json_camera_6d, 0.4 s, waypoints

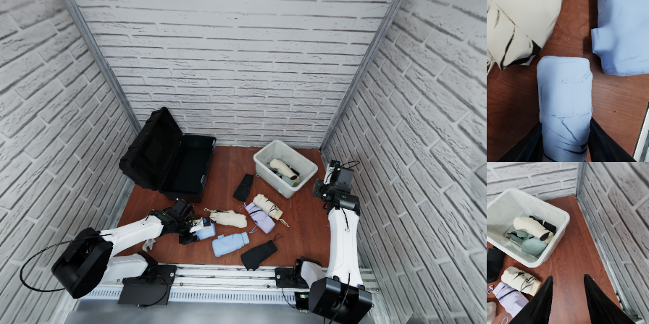R 330 104 782, 18 -5 98, 96 23 -16, 45. L -216 332 872, 36 51 78, 24 75 -61, 50. Camera 915, 3 -63 -78
{"right": {"position": [0.330, 0.104, 0.782], "rotation": [0.218, -0.972, -0.089, 0.960, 0.230, -0.161], "gripper": 0.045}, "left": {"position": [-0.216, 0.332, 0.872], "rotation": [0.900, -0.410, -0.148, 0.244, 0.754, -0.610], "gripper": 0.050}}

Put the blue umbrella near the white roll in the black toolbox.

{"right": {"position": [0.330, 0.104, 0.782], "rotation": [0.223, -0.971, -0.089, 0.959, 0.235, -0.159], "gripper": 0.046}, "left": {"position": [-0.215, 0.332, 0.874], "rotation": [0.893, -0.423, -0.152, 0.253, 0.753, -0.607], "gripper": 0.008}}
